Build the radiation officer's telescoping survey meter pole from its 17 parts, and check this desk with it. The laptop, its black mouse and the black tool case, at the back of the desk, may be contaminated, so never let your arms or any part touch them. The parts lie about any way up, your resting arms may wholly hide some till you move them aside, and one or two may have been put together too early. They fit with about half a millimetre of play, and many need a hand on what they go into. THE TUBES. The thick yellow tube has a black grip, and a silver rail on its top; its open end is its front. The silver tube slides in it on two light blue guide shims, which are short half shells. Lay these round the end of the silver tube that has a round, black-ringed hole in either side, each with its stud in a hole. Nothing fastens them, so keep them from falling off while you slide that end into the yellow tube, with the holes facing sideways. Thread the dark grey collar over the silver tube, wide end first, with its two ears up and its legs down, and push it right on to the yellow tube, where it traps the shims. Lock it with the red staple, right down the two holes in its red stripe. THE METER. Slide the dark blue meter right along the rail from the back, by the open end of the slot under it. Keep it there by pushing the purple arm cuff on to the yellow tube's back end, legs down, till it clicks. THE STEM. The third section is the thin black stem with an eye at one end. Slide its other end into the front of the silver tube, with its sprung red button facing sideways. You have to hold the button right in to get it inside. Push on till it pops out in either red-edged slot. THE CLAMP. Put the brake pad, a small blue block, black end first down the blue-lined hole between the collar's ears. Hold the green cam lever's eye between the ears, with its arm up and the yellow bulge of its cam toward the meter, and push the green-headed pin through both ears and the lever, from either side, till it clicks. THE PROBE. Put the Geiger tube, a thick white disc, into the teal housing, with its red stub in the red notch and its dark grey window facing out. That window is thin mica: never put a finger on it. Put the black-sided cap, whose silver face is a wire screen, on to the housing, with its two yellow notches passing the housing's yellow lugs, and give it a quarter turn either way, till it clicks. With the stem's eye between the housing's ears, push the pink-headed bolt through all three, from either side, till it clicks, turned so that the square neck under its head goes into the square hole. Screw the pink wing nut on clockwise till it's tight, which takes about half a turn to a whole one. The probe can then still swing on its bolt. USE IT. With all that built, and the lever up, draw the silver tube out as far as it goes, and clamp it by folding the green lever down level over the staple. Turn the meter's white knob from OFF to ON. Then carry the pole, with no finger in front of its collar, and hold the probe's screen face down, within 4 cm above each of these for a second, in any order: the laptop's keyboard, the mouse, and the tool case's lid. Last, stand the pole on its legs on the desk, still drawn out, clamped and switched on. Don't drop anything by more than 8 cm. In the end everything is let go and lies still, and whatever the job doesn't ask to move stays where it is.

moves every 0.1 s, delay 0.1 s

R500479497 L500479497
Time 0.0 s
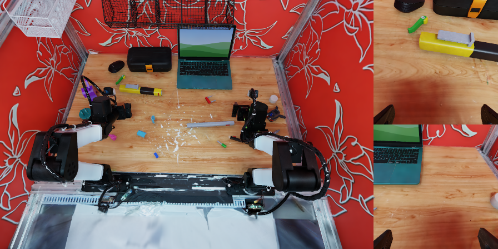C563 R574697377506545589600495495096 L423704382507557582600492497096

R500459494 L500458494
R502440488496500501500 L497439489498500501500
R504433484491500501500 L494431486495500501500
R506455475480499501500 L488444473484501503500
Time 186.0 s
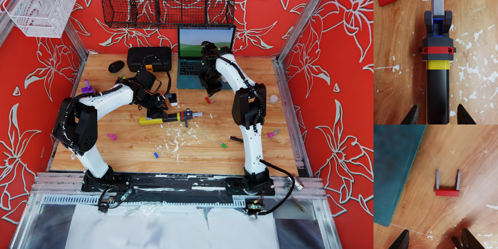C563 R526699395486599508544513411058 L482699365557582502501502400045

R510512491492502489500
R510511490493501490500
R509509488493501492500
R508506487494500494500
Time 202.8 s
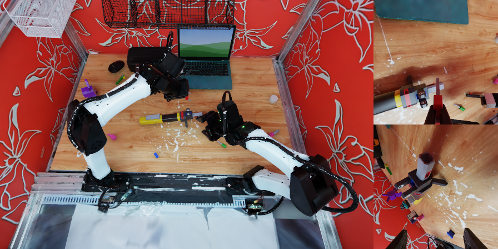C563 R514694344437566541538573443062 L504674373546583532589457485008

R477512486510500500500 L483521482482496516500
R473502495507502501500 L482523481482496517500
R473493503504505501500 L482523481482496516500
R472487507502506501500 L483522483483496515500
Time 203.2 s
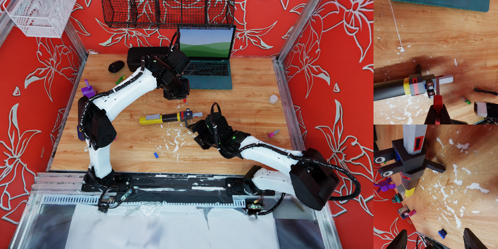C563 R505698338436564542544575451062 L501676371535591521594466491008

R475481508503505503500 L484520483485496514500
R486486507502505503500 L484523483485495514500
R497495504501505501500 L484524484485495514500
R502500502500504500500 L485525484485496514500
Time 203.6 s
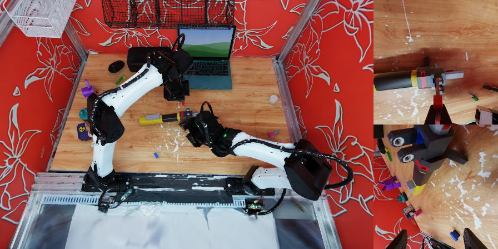C563 R497694340436562545542577452062 L499680369526596512596474496008

L486521486488496512500
L488519487491497510500
L490516488493497508500
L492517490494497507500
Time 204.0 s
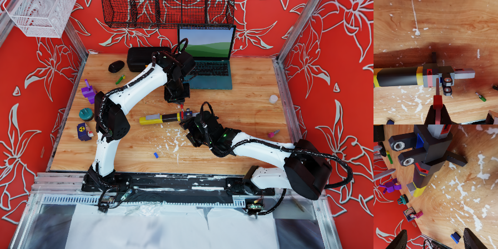C563 R497694340437562546541577451062 L498684368520598506598480498008

L492520491494497506500
L492522491494497506500
L493523491495497506500
L494518492495497506500
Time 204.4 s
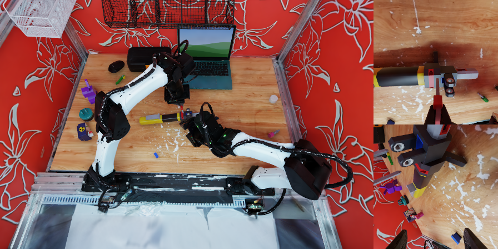C563 R497694340437562547540577451062 L498686367519598505598481499008

L494514493496497505500
L494512493496497505500
L494512494496497505500
L493512493496497505500
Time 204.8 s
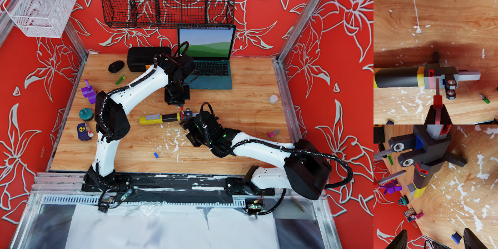C563 R497694340437562547540577451062 L498687367519598504598481499008

L493512493496498505500
L494510494496499504500
L496506496498499503500
L497502497
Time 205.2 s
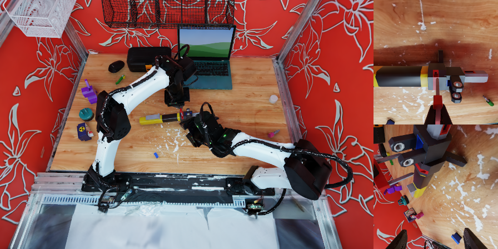C563 R497694340437562547540577451062 L497690366515599502599485501008

L498500498
L499499499
hold
hold
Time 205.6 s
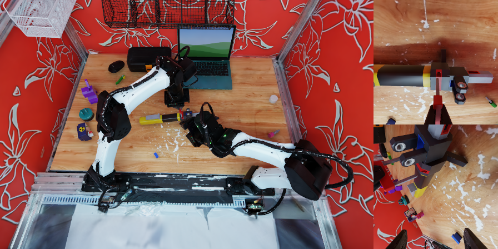C563 R497694340437562547540577451062 L496690365514599502599486502008

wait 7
L501500500
L502501501
L502503501500501501500
L503504501
L503504501
L502504502
L502504502
L502503503
L502503502
L502503502
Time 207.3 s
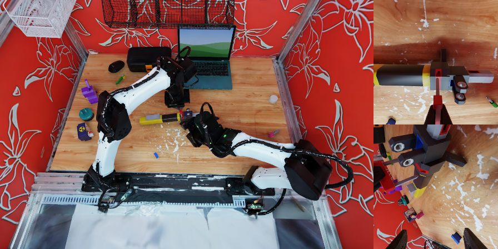C563 R497694340437562547540577451062 L496691365513599502599487502008

L502502502
L502500502
L502498502
L501498501
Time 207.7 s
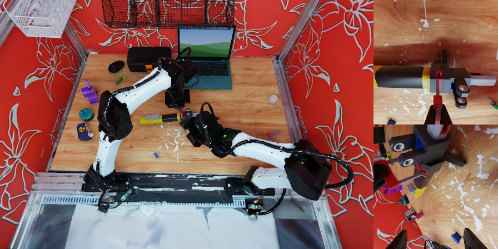C563 R497694340437562547540577451062 L496692365512599501599488502008

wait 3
L500501500
L500502500
L500503500
L500504500
L500505500
L500505500
L500506500
L501508500
L501508500
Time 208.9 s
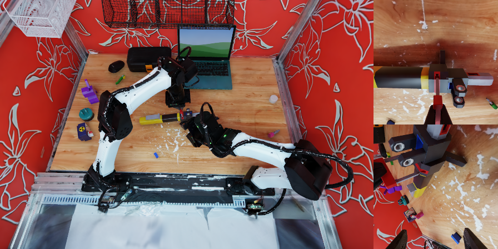C563 R497694340437562547540577451062 L497691366513599502599487502008

L501508500
L501508500
L500509500
L500508500
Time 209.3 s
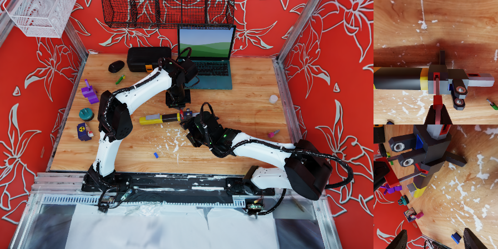C563 R497694340437562547540577451062 L497692365513599502599487501008

L500507500
L500506500
L500505500
L500505500
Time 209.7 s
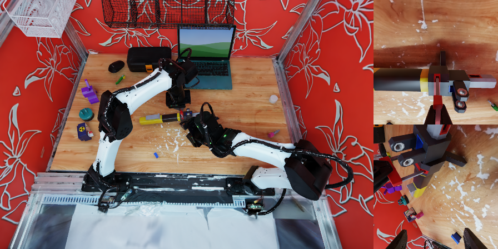C563 R497694340437562547540577451062 L497693365513599502599487501008

L500504500
L500503500
hold
hold
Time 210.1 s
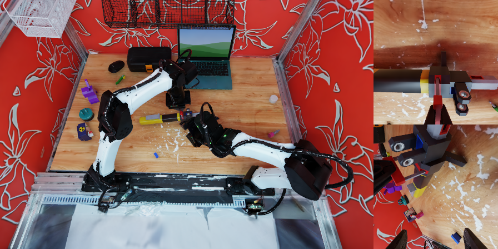C563 R497694340437562547540577451062 L497694365513599502599487501008

hold
hold
L500505500
L501510500
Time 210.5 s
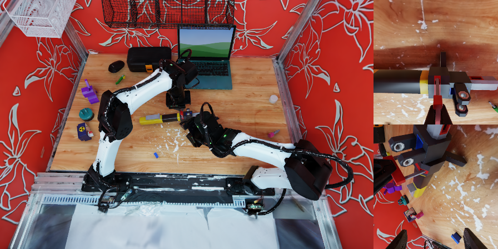C563 R497694340437562547540577451062 L497694365513599502599487501008

L502514500
L503513500
L502510501
L501509500
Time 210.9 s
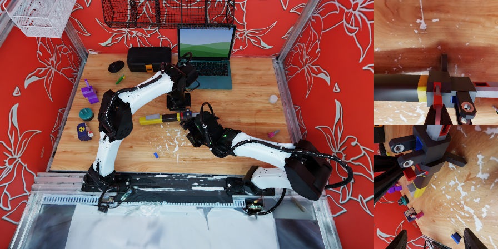C563 R497694340437562547540577451062 L497698365513599502599487501008

L500509499499500501500
L500507499
L500507499
L499510498498500502500
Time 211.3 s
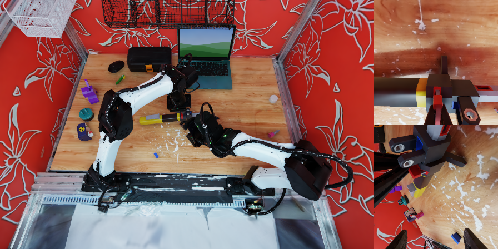C563 R497694340437562547540577451062 L498700365513599502599487501008

L499510498498500502500
L499509498498500502500
L499509498498500502500
L499508498
L499508498
L499508498
L499508498
L499508498
L499508498
L499508498
L499508498
L499508498
L499508498
L499508498
L499503499499500501500
L500499500500500500500
L500499500500500501514
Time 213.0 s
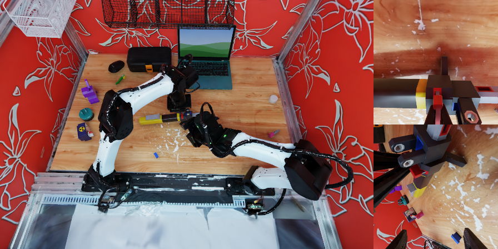C563 R497694340437562547540577451062 L498700365513599502599487501008

L500500500500500501514
L500498500500500500510
L500495500
L500495500
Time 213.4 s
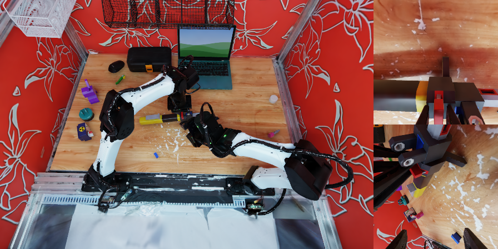C563 R497694340437562547540577451062 L498702365511599501599489500021

L500495500
L497477500
L495460499
L488443492502503499520
L481435485503506499520
L474448473504514500510
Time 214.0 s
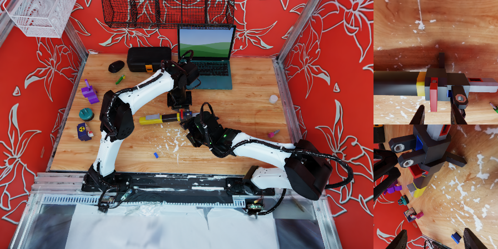C563 R497694340437562547540577451062 L497694365511599501599489500035

L473453468507520498500
L473462466509525497500
L476471467510528497500
L479480471511529496500
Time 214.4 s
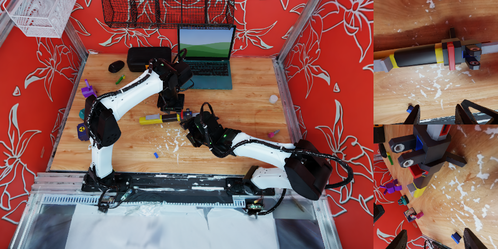C563 R497694340437562547540577451062 L488685355510599501598490483040

L480485475512529495500
L479489477513529494500
L479490478514530493500
L478494479515530493500
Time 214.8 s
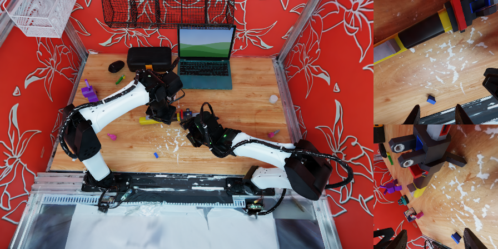C563 R497694340437562547540577451062 L479685344510599502590491457040

L477497480515530493500
L477502483515530493500
L477505485515529494500
L487501493512522494500
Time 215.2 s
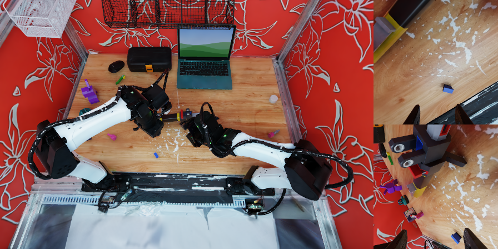C563 R497694340437562547540577451062 L469689334514599506574494433040

L492504492512520494500
L494509490511518494500
L492513485511517494500
L501509485509512494500
